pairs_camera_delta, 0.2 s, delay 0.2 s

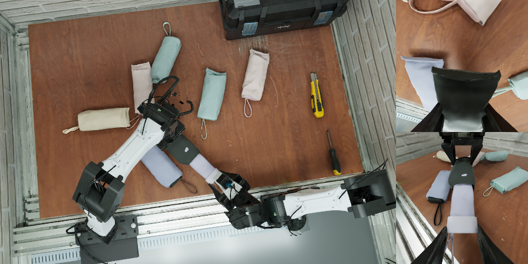R 64 154 1107, -65 -47 60, 66 -73 15, 52. L -96 13 1131, 0 20 98, 71 -69 14, 51. Camera 1193, 1 -18 -98

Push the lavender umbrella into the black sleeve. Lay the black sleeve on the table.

R: position x=-7 y=-6 z=-2 rotation rx=+1.0 ry=+0.6 rz=+0.4 grip=-11 | L: position x=+8 y=+9 z=+0 rotation rx=-0.7 ry=+0.7 rz=+0.6 grip=-10
